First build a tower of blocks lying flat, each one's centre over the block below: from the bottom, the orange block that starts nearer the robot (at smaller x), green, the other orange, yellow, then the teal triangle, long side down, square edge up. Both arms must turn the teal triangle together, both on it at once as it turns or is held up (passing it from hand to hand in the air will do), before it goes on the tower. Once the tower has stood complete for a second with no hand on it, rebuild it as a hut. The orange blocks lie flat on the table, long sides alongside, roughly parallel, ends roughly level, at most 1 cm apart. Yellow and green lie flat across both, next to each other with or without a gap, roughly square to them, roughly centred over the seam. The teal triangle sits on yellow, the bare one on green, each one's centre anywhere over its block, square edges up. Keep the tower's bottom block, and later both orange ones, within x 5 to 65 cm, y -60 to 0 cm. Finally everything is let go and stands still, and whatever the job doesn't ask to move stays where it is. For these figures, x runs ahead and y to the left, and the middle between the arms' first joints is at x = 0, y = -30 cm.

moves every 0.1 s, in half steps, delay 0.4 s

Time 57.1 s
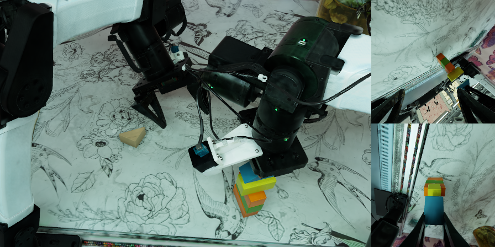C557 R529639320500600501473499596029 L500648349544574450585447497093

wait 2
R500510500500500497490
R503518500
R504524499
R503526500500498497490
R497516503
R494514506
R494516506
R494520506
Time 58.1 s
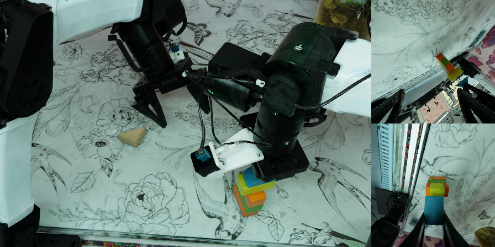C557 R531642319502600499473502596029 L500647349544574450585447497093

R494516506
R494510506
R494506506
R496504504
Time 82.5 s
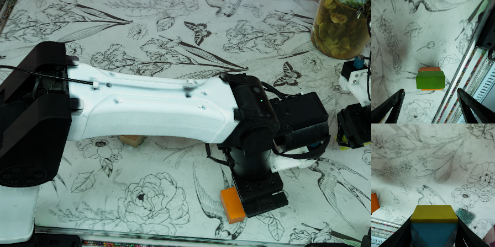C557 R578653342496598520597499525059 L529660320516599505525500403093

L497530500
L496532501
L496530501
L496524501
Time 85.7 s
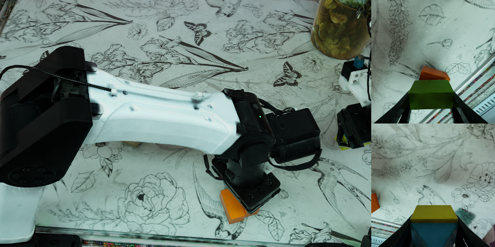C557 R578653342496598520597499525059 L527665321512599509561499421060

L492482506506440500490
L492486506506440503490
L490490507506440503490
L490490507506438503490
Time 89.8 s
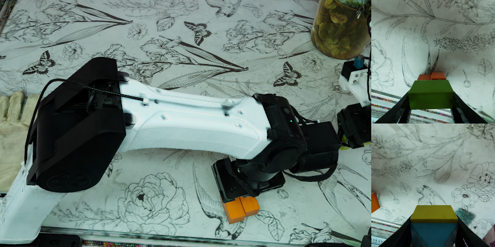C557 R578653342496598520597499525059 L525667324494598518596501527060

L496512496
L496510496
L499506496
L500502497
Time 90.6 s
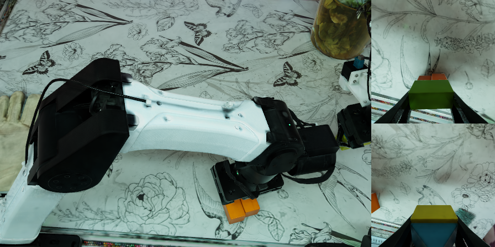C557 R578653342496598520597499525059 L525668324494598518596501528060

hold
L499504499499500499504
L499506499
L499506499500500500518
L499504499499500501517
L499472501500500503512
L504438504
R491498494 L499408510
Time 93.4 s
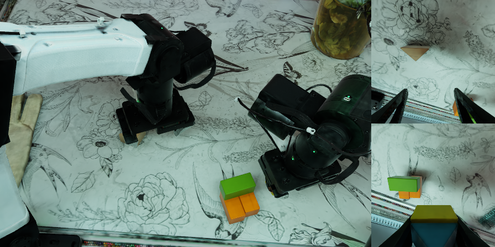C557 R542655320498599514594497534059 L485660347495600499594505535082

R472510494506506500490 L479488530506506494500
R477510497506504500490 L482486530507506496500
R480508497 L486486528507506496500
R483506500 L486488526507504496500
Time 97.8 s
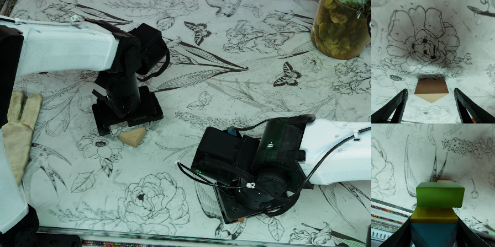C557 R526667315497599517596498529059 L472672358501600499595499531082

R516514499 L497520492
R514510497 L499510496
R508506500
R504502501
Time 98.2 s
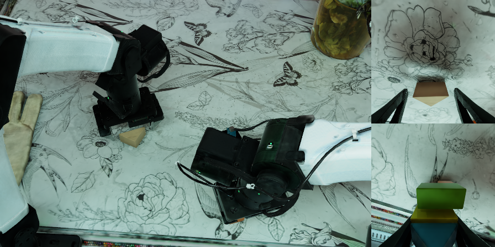C557 R525668315497598517596498529059 L472674357501600498595500531082

hold
hold
hold
hold
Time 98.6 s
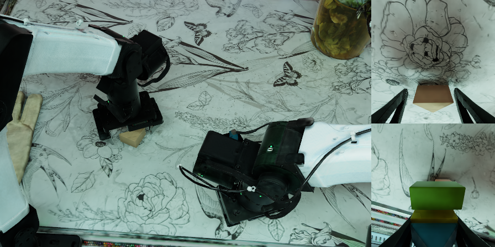C557 R527669314498599516596497529059 L472675357500600498595501532082

R500502500501500499504 L501500499500500500479
R500504500 L501500499500500500479
R500504500500500500518 L500500500500500500460
R500502500500500500518 L500498500500498500460
R500472500500500500512 L500478500499498499460
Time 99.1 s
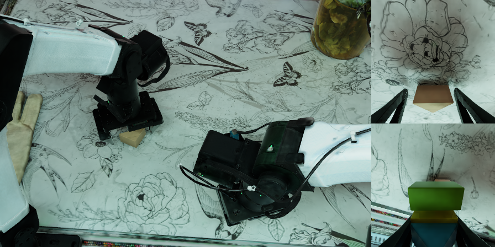C557 R527669314498599516596497529059 L472675357500600498595501532072

R499442499 L503458500499498496460
R497406500501498499500 L508438497491496489460
R496378501504494501500 L518422498489494480490
R501398501508480494500 L528414497484490473490
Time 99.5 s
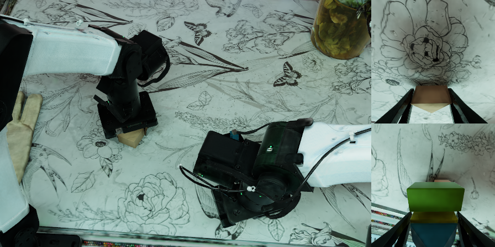C557 R527669314499599517596497528076 L472675357500600498595501532060

R511430497513468484500 L530418490480490472490
R517458497515458476500 L535422481476490473490
R510462499517450474500 L539424477476490473490
R501460507520448477500 L544428476474490472490
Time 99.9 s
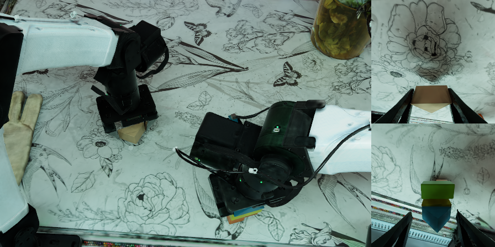C557 R525657316497598518596498529076 L473669357504600494594498534060

R496460510523446477500 L547434476474490472490
R496462513523446477493 L549440476474490472490
R494462514523446477493 L552444476473490473490
R492462517523446477492 L555452476473490473490
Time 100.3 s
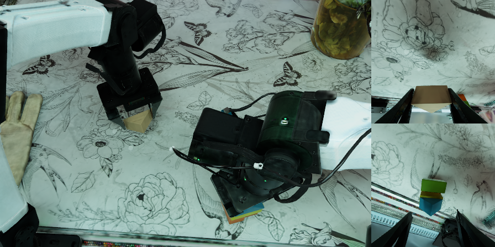C557 R526650316502597526587485547076 L479658356517597485592490539060

R489462517523446477500 L556456474473490473490
R487462518523446477494 L558460476474490475490
R486462520524446479500 L561460476474490475490
R483464520523446480495 L562464477476492476490
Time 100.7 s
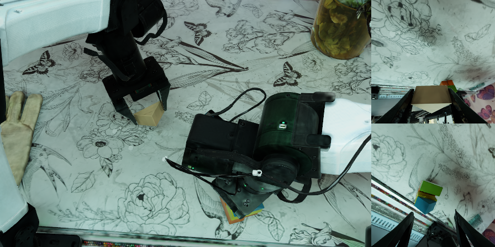C557 R526646318504593537571472564068 L485651355529593478588483544060

R482464521523444480500 L562466477476492476490
R479462521524444481495 L558468479479492476490
R475460523524444484500 L556470483480492477490
R473460521524444484500 L555472487483494477490
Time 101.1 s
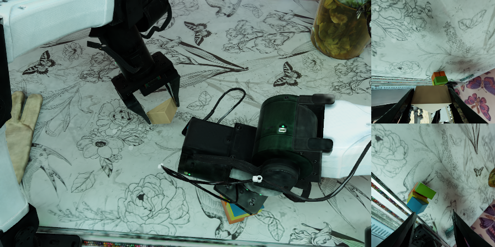C557 R525643321505589545553459574062 L491647353538588472584480550060

R475460523524444484500 L554474491486494477490
R476466521524444484500 L549476493487494479490
R476470521525444483500 L547476496489496480490
R476472521524444481500 L541480496490496482490
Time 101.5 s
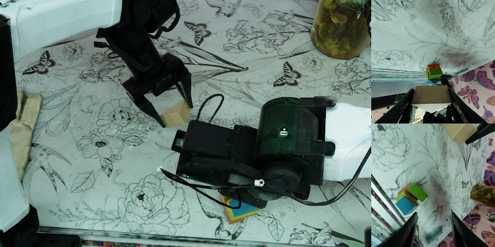C557 R524640325502584554528448580057 L497645350545582466581478555060

R473472524525446483500 L538482496491498483490
R472472526524446484500 L534482497493498484490
R472472526524446484500 L531484497493498484490
R472472528524446484500 L525486497493500487490
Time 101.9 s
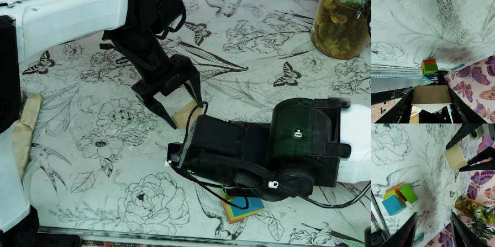C557 R521636328494578562499437578057 L502644348551577463578477559060

R469472528524446484500 L523488497494500489490
R473474519518460490500 L518490496494500492490
R470476516517462494500 L517488497496502490490
R470478513514462494500 L516488496497502492490
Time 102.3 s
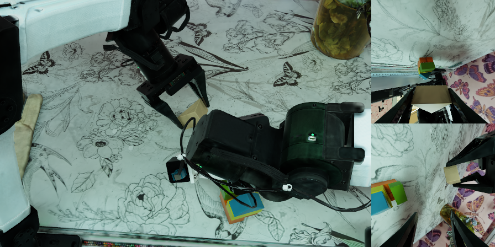C557 R518635332485573567473432568057 L505643348555575463576475560060

R473482513514464494500 L514488497497502492490
R472480511513462496500 L513490499497502492490
R470482510513460496500 L511492500497502494490
R470482510513460496500 L507492501
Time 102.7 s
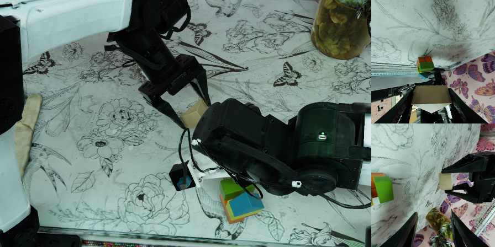C557 R517634335479569570456430556057 L505643348555574462575475561060

R472480506511468500500 L504494501
R472480500507476504500
R476480496504484507500
R482482496500490508500
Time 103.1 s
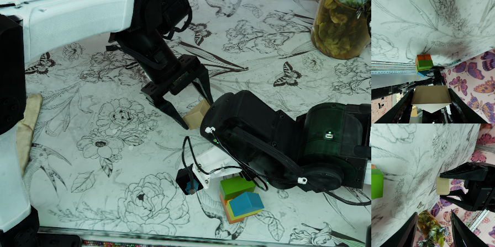C557 R515633338474566570444431545057 L507642348557572460575474561060

R484484496500492508500
R484484496500494508500
R486484497500494508500
R490488499501496507500
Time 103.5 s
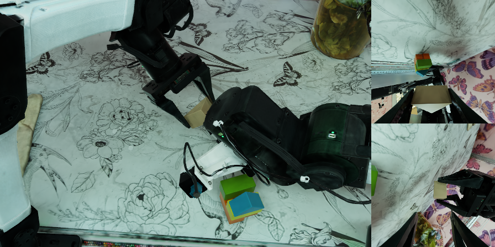C557 R514633339470565570439431539057 L507642348557571460575474561060

R493490499
R497494500
hold
hold
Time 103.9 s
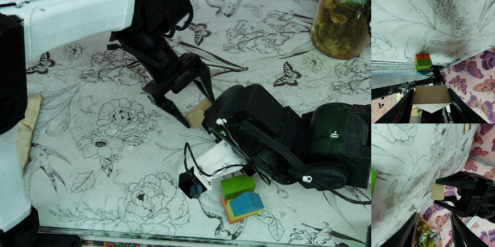C557 R512632338466565569440429537057 L507642348557572460575474561060

hold
R493514516499500501500
R487524530
R485532535496500501500
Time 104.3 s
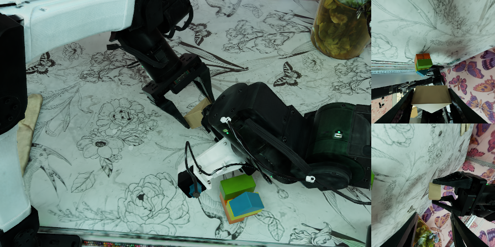C557 R512631338465564569441428537057 L507642348557572460575474561060

R482538530
R482534521
R483528517
R487526516
R493522510
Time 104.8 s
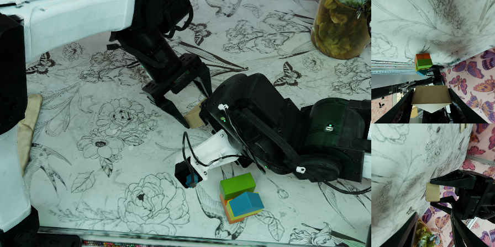C557 R510633343465564569442428538057 L507642348557572460575474561060

R494524509
R494526509
R494528511
R496528513
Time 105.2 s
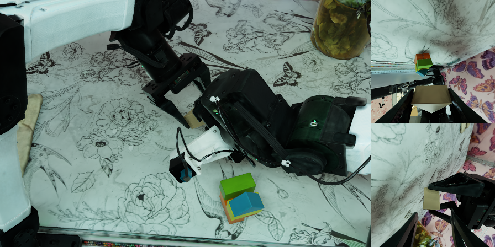C557 R508635346464564568443427538057 L507642348557572460575474561060

R497524508
R499520504
R500518500
R501520499
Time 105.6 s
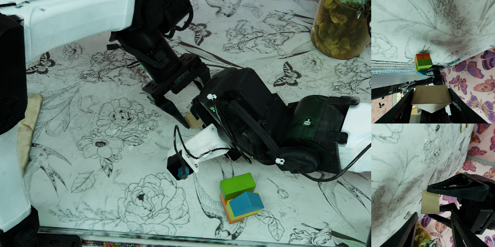C557 R507636347464563568443427537057 L507642348557572460575474561060

R503520500
R503520500
R503516500
R501510499
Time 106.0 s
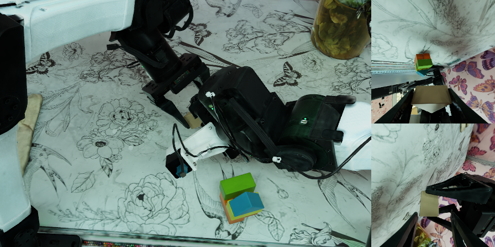C557 R507637348464563569443427537057 L507642348557572460575474561060

hold
hold
hold
hold
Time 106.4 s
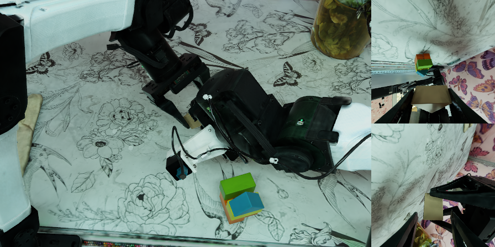C557 R507639348465564568442428538057 L507642348557572460575474561060

R500500500500500500476
R499500501500500500476
R500500500500500500460
R500500500500500500466
R500500500500500500472
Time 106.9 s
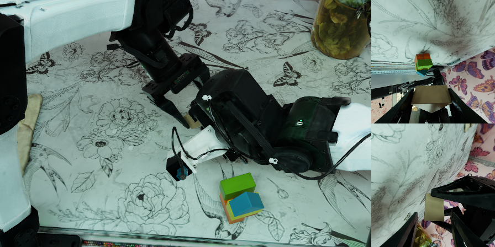C557 R507639348465565568442428538046 L507642348557572460575474561060

R500500500500500500472
R500500500500500500472
hold
hold
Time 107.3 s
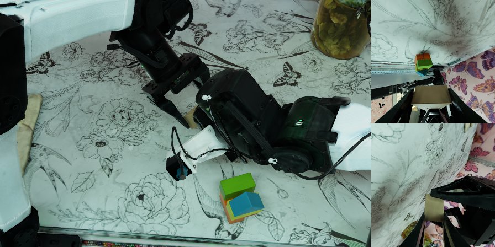C557 R507639348465564568442428538029 L507642348557572460575474561060

L499498501500498500526
L499498501500498500526
L484482510500498500523
L472464520
R510488484497502500490 L455450517
R518474467494504500490 L438448514
R528478457482512496490 L422468482
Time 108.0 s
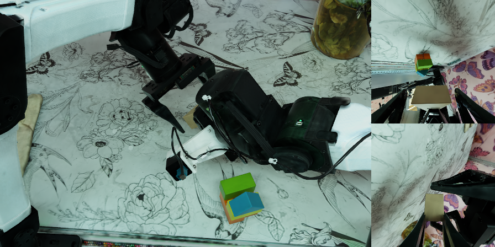C557 R507639348464564568442428538029 L507642348557572460575474560084

R531476455470520496490 L418482455
R524478470477518497490 L439492454
R528498469469520494490 L440504449494504503500
R534518460462522490490 L442512451
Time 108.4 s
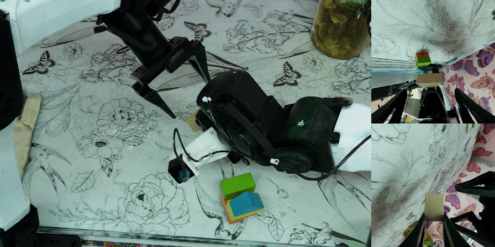C557 R509640345466568565441431541029 L500634352558572462574472561084

R534522457455526489490 L433520445494502503509
R534522457453528490490 L435514444497500503509
R537526455452528489490 L442512451499502501507
R539530455449530489490 L447512456
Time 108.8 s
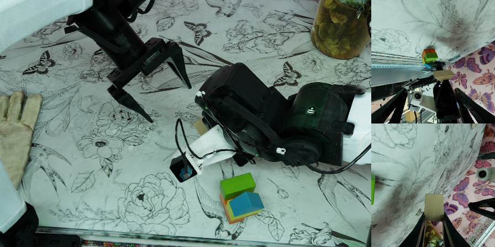C557 R513638341474577559444439556029 L491632345558572461575472560084

R539530457449530489490 L455514463
R537530457449530489490 L460516466494502503500
R525516466463522492490 L472514475493500504500
R521514467465520493490 L476512479493500504500
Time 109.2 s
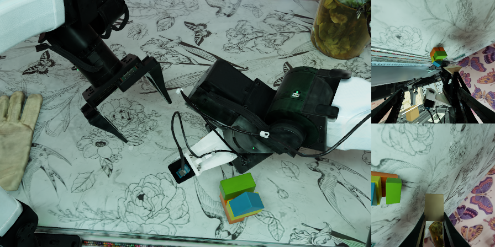C557 R516643336485589543450455574029 L483633338559572462574471560095

R518512470467518493490 L480510480496500504500
R518512473467518493490 L480510480494500503500
R514508477475512494490 L482510482494500503500
R511504477479510496490 L483510486493500504500
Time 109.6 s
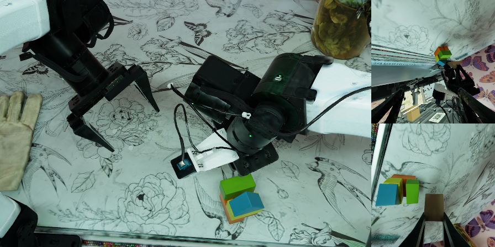C557 R520648332493596526458474587029 L479633335558572462575471559095

R508502480480510497490 L484512487493500504500
R508504483479512496490 L486510486493498504500
R510506484477512494490 L486510486493498504500
R511506483476512496490 L484510485493498504500
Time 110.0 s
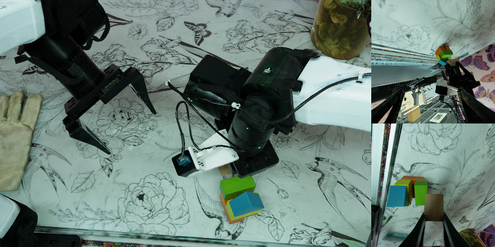C557 R522651330497599515464485592029 L478633333558572462575470559095

R508500483482508496490 L484510487493498504500
R507494484486506497490 L486512489493498504500
R504490487490502499490 L489512489493498504500
R503488489493502499490 L489510489493500504500
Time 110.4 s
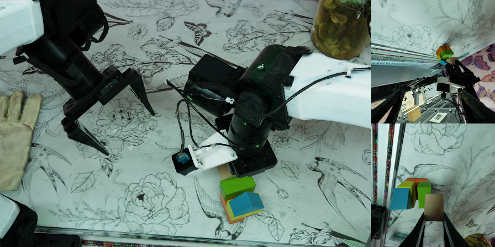C557 R523654329499600507469493595029 L477633333558572462575470559095

R504490490494502497490 L489510489493500504500
R506490491494502497490 L489510489493500504500
R506492491494502497490 L490510490493498504500
R504496493 L494506494
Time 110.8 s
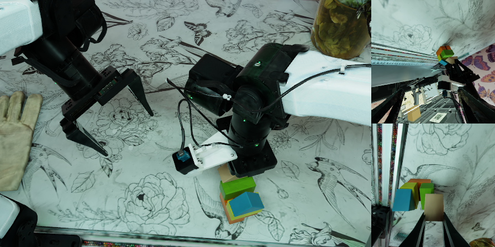C557 R523655328499600503470497595029 L477633333558572462575470559095

R504498496 L497502497
hold
hold
hold
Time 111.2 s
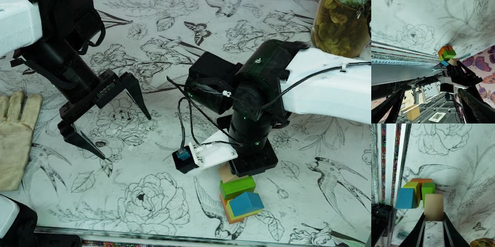C557 R523653327500600501471499596029 L476635332557572460575473560095

hold
hold
R501510499
R504516496
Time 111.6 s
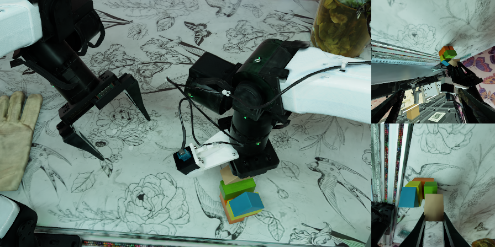C557 R524653327500600500471500596029 L476635331557572460575473560095

R507522493
R510526490
R508520491
R504518496
R501518496
R501520496
R503518497
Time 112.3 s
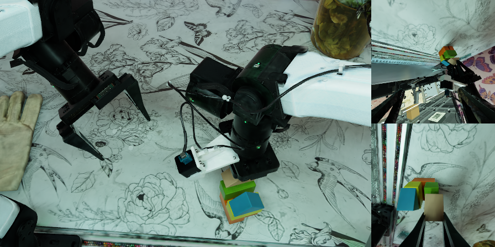C557 R525656326501600499472501596029 L476635331557572460575473560095

R503512497
R504508496
R504508496
R506508494
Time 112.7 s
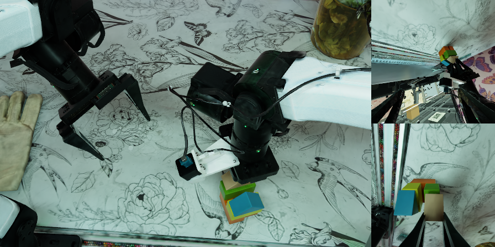C557 R525658326501600500472500596029 L476635331557572460575474560095

R506506494
R504504496
hold
hold
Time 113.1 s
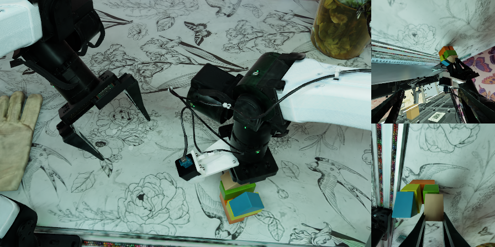C557 R525659326500600500472500596029 L476635331557572460575474560095

hold
hold
hold
R500500500501500501504
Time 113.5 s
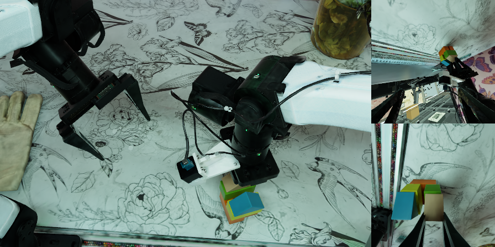C557 R525660326500600500472500596029 L476635331557572460575474560095

R500502500
R500502500500500500514
R499502501501500499507
R499474501
R499448501
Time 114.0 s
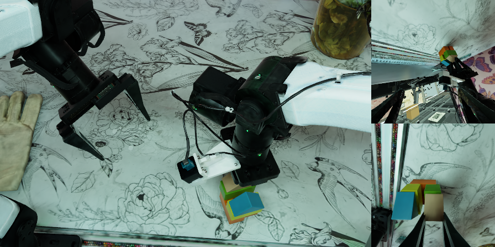C557 R525660326500600501472499596029 L476635331557572460575474560095

R521440487
R547446470
R575470450
R586492442497500494500
